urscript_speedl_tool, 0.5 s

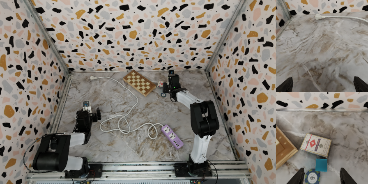R 210 866 651, -1 67 75, 100 -1 2, 57. L -318 887 471, -12 43 90, 99 7 10, 95. Camera 964, -1 82 57, 100 1 0

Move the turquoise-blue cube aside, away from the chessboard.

speedl(in_tool([0.011, -0.008, 0.015, 0.00, -0.05, 0.01]), a=5) # right
rq_move(104) # right
speedl(in_tool([0.000, 0.000, 0.000, 0.00, 0.00, 0.00]), a=5) # left
rq_move(0) # left
